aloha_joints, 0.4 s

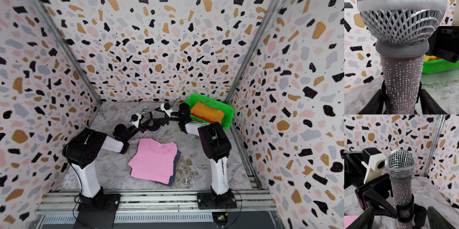R joints 21 123 75 50 -62 -4, 428 28 218, 10 99 2, 99 -11 13, 69. L joints -18 115 41 81 23 3, 439 91 173, 75 -65 11, -65 -76 -9, 50. Camera -56 -59 798, 64 -2 -77, -1 -100 1
[-0.322, 2.009, 0.712, 1.406, 0.406, 0.057, 0.54, 0.374, 2.142, 1.303, 0.879, -1.090, -0.069, 0.75]

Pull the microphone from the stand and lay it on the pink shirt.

[-0.321, 2.009, 0.709, 1.381, 0.407, 0.057, 0.09, 0.444, 2.199, 1.416, 0.803, -1.022, -0.107, 0.76]
